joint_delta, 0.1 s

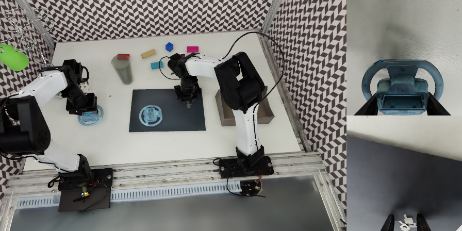R joints 32 116 80 -53 0 22, 312 -111 17, -2 -1 -100, 17 -99 1, 26. L joints -1 89 59 -59 -1 -4, 258 302 72, 0 0 -100, 6 -100 0, 59. Camera -182 -31 836, 46 -1 -89, -7 -100 -2

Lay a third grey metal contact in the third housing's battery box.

R499498497500500499488 L500500500500500500493
